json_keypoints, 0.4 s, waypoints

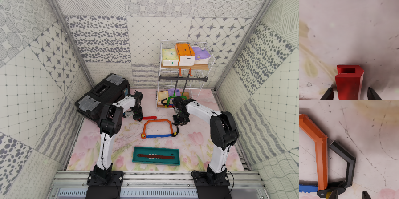R 326 -157 65, 1 0 -100, 15 -99 0, 31. L 409 130 17, 2 -17 -99, 100 10 0, 44. Camera -119 62 894, 63 -1 -78, 0 -100 1
{"right": {"points": [324.7, -156.8, 185.4, 322.5, -131.4, 65.4, 330.0, -182.3, 65.5]}, "left": {"points": [406.6, 150.8, 134.9, 440.5, 133.5, 16.7, 376.8, 127.3, 16.6]}}

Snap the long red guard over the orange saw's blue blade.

{"right": {"points": [324.1, -158.8, 186.2, 321.8, -133.0, 66.2, 329.4, -184.7, 66.3]}, "left": {"points": [406.8, 150.8, 134.0, 438.6, 133.1, 15.8, 379.2, 127.4, 15.7]}}
